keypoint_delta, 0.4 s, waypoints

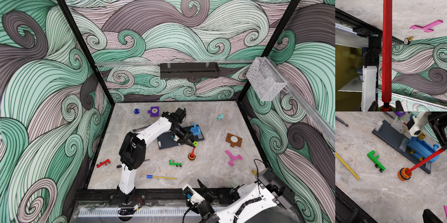R 109 735 136, -27 48 83, 72 -48 51, 69. L 135 714 345, 73 50 -46, 52 2 85, 21. Camera 905, -2 77 64, 100 2 0

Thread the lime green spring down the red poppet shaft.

R500500500497502498503498502 L500508500497499496502499504
